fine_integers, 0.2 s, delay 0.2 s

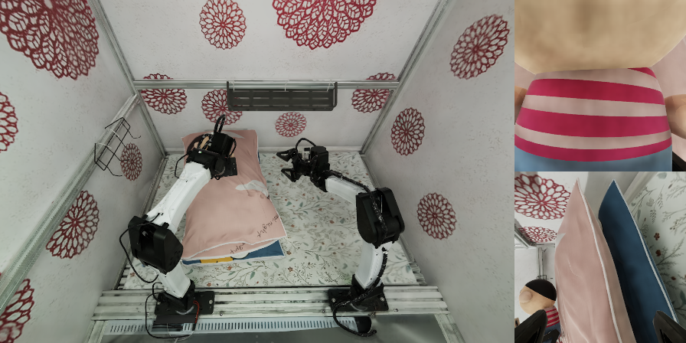R 499 -64 192, 57 76 -31, -14 -28 -95, 92. L 410 200 252, 59 12 -80, 18 -98 -2, 92. Camera -135 61 882, 65 -2 -76, -2 -100 1
49896,-6447,19230,-18280,5581,-4747,9176,41017,20020,25217,-28952,-2521,-9749,9191

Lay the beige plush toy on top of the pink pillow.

49892,-6445,19238,-18283,5579,-4745,9226,36640,19644,30543,-28476,-3073,-10926,9224
